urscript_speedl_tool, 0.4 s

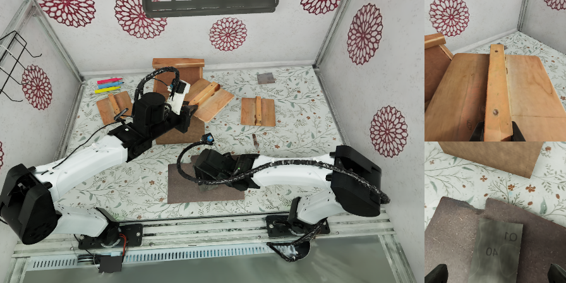R -27 761 378, -37 75 55, 89 12 44, 86. L -77 609 509, 58 35 74, 80 -3 -60, 19. Camera 861, -2 85 53, 100 2 0

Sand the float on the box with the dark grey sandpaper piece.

speedl(in_tool([-0.018, -0.015, 0.030, -0.14, -0.03, 0.07]), a=5) # right
rq_move(17) # right
speedl(in_tool([-0.013, -0.001, 0.001, 0.11, -0.05, -0.01]), a=5) # left
rq_move(255) # left
